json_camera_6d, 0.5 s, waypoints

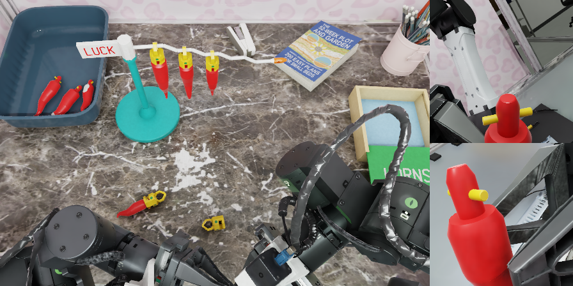R 34 200 438, -73 67 12, -58 -70 42, 18. L 9 195 407, 90 35 -26, -34 94 8, 38. Camera 716, 0 -46 -89
{"right": {"position": [0.034, 0.200, 0.438], "rotation": [-0.362, -0.239, -0.901, -0.577, -0.702, 0.418], "gripper": 0.018}, "left": {"position": [0.009, 0.195, 0.407], "rotation": [-0.273, -0.017, -0.962, -0.341, 0.937, 0.080], "gripper": 0.038}}

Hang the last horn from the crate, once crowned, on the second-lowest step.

{"right": {"position": [0.034, 0.200, 0.438], "rotation": [-0.362, -0.239, -0.901, -0.577, -0.702, 0.418], "gripper": 0.000}, "left": {"position": [0.018, 0.201, 0.407], "rotation": [-0.266, -0.025, -0.964, -0.352, 0.933, 0.073], "gripper": 0.038}}
